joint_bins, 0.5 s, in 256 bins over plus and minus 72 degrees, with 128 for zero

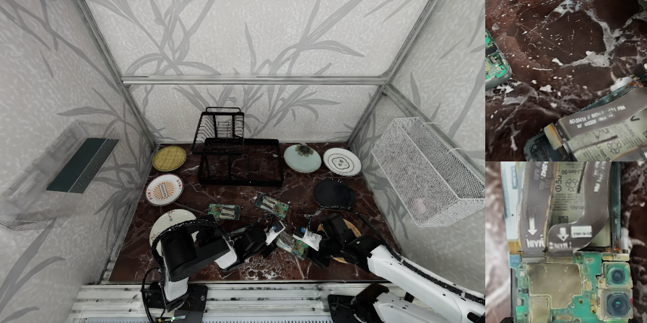R joints 31 65 26 -29 -14 -31, 172 -153 34, 18 40 -90, 90 -44 -1, 59. L joints -58 109 27 52 -2 -1, 220 -39 19, 49 -72 -50, -83 -56 0, 0. Camera -42 80 795, 64 4 -77, 6 -100 0

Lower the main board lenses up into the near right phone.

129 128 125 132 129 130 144 128 128 128 129 128 128 0
